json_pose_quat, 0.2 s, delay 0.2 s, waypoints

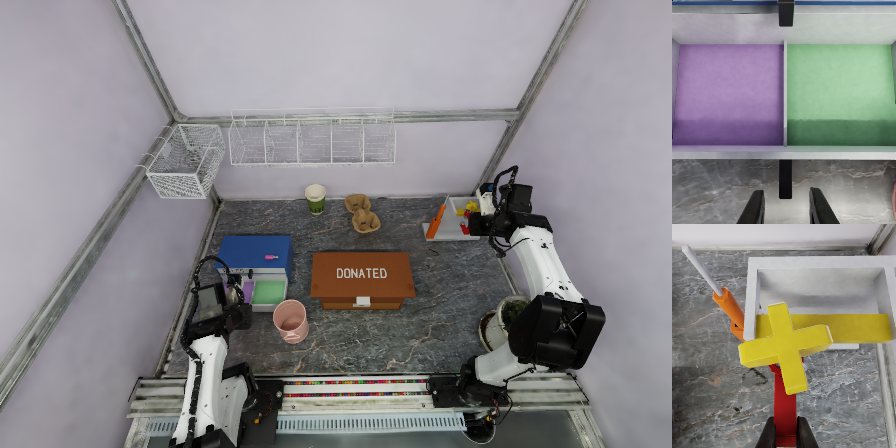R 421 -378 224, 66 2 -75, 1 -100 -1, 12. L 208 338 81, 53 0 -85, 0 -100 0, 26. Camera -115 52 888, 63 0 -77, -1 -100 -1
{"right": {"position": [0.421, -0.378, 0.224], "rotation": [0.008, -0.936, -0.002, -0.353], "gripper": 0.012}, "left": {"position": [0.208, 0.338, 0.081], "rotation": [0.001, 0.961, -0.002, 0.277], "gripper": 0.026}}

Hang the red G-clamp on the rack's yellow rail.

{"right": {"position": [0.423, -0.378, 0.227], "rotation": [0.002, -0.931, -0.001, -0.364], "gripper": 0.000}, "left": {"position": [0.208, 0.338, 0.080], "rotation": [0.001, 0.961, -0.003, 0.276]}}
